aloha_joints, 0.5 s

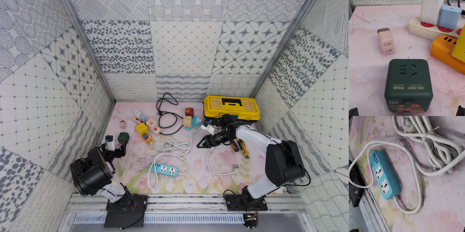R joints 16 92 61 -45 -50 -8, 267 -95 135, -7 78 -62, 45 -53 -72, 88. L joints 39 90 14 47 42 21, 313 412 75, 93 -11 -35, -11 -99 1, 83. Camera -114 71 868, 63 -1 -78, 0 -100 1
[0.680, 1.564, 0.244, 0.821, 0.732, 0.366, 0.95, 0.272, 1.609, 1.056, -0.791, -0.870, -0.148, 1.00]

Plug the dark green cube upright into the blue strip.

[0.553, 1.887, 0.324, 1.146, 0.616, 0.280, 0.95, 0.272, 1.609, 1.056, -0.791, -0.870, -0.148, 1.00]
